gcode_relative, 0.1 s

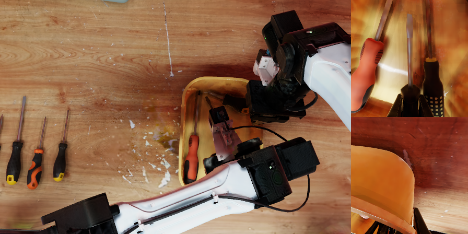R 289 -170 48, -29 19 -94, -1 -98 -20, 4. L 196 -107 35, 15 8 -99, 33 -94 -2, 20. Camera 157 0 763, 18 0 -98, 4 -100 1

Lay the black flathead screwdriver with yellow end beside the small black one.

T1 G91 G1 X0.0 Y0.0 Z0.0 A0.0 B0.0 C0.0 S0.0
T2 G91 G1 X0.0 Y-0.2 Z11.7 A-0.1 B-0.1 C0.0 S0.0
